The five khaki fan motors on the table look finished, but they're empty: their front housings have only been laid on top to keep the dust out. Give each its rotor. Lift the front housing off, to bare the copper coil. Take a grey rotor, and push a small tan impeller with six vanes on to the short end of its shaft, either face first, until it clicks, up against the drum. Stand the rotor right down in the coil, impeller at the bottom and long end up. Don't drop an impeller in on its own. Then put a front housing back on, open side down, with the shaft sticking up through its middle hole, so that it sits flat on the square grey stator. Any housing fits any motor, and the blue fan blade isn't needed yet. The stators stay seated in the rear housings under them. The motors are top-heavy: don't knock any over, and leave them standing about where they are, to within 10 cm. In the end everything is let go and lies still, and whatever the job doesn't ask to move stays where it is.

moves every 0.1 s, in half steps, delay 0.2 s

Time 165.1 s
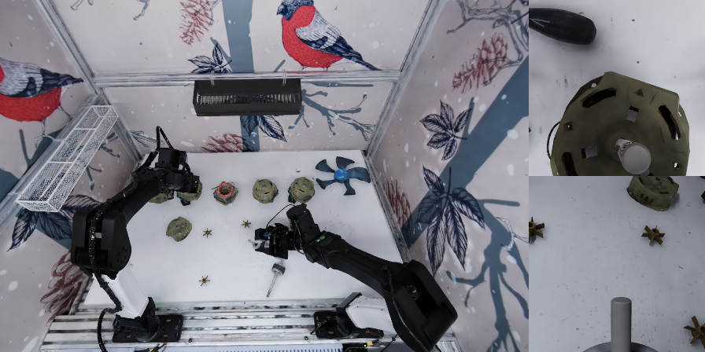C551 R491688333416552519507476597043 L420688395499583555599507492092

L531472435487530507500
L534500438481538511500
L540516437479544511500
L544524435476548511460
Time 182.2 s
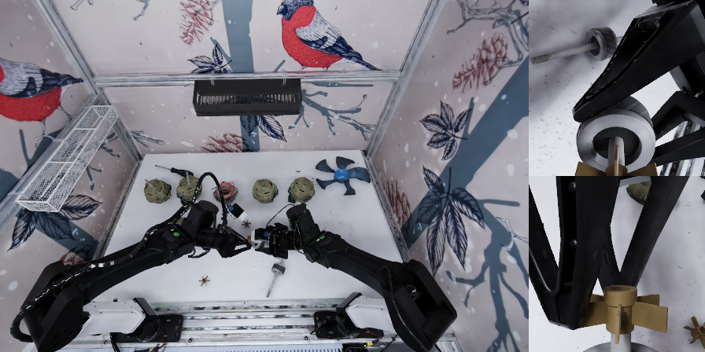C551 R491688333416552519507476597043 L484684330579560511549449429032

L513512503
L513512503
L514512501
L514514501
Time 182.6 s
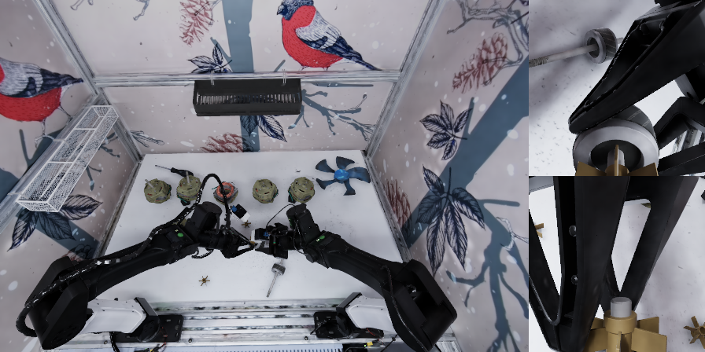C551 R491688333417552519507476597043 L486685331579560511549449429032

L511512499
L508508496
L505506497
L505506497
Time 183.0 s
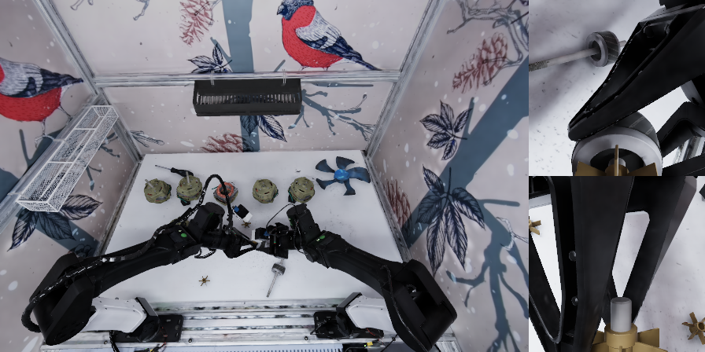C551 R491689334417552519508476597043 L488687331579561512550450429032

L505506497
L505506497
R497498498 L505504497
R497496498 L502504497
R497496498 L502502497
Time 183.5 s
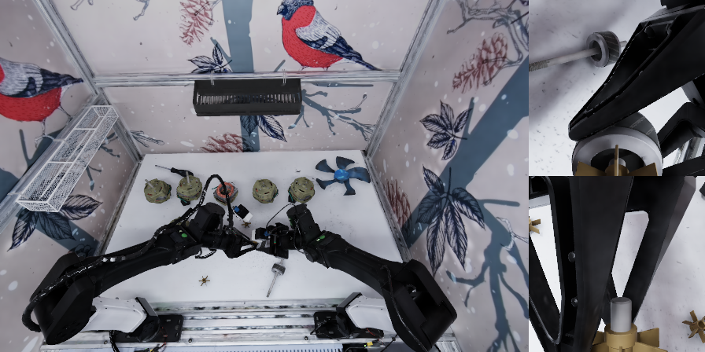C551 R492689334417553520508476597043 L488687331579561512550450430032

R497494498 L502502497
R496494499 L498500499
R496494499 L496498499
R496494499 L493496499
R496494499 L490494500
R496496499 L491494498499502502514
R496496499 L491494498500502500511
R498496499 L491494498500502500507
